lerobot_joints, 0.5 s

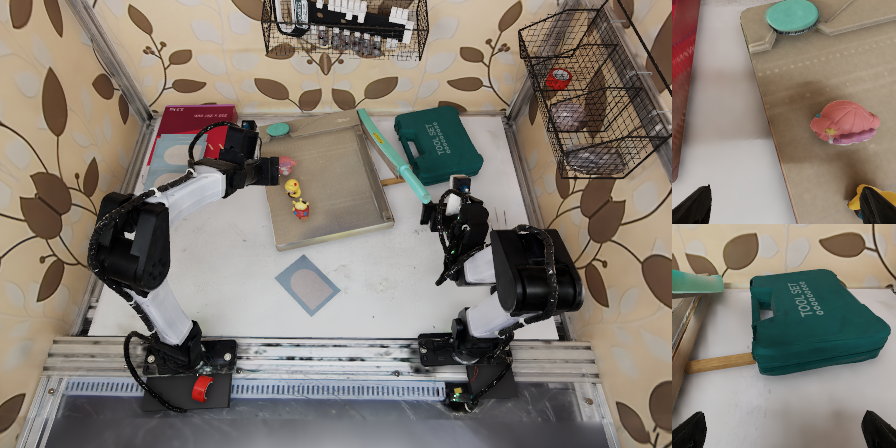R joints -1 87 10 59 -2 1, 348 -299 98, 95 3 -30, 1 -100 -4, 93. L joints -22 102 67 -16 -9 -13, 440 164 122, 65 -9 -76, -10 -99 3, 86. Camera -185 -30 919, 50 0 -87, -3 -100 -2
{"right_j1.pos": -1.0, "right_j2.pos": 86.7, "right_j3.pos": 10.4, "right_j4.pos": 58.5, "right_j5.pos": -1.9, "right_j6.pos": 0.6, "right_grip.pos": 100, "left_j1.pos": -21.8, "left_j2.pos": 101.6, "left_j3.pos": 66.7, "left_j4.pos": -16.5, "left_j5.pos": -8.8, "left_j6.pos": -12.8, "left_grip.pos": 92}

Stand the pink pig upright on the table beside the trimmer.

{"right_j1.pos": -1.0, "right_j2.pos": 86.7, "right_j3.pos": 10.4, "right_j4.pos": 58.5, "right_j5.pos": -1.9, "right_j6.pos": 0.6, "right_grip.pos": 100, "left_j1.pos": -26.0, "left_j2.pos": 109.0, "left_j3.pos": 80.7, "left_j4.pos": -27.8, "left_j5.pos": -10.8, "left_j6.pos": -15.9, "left_grip.pos": 92}
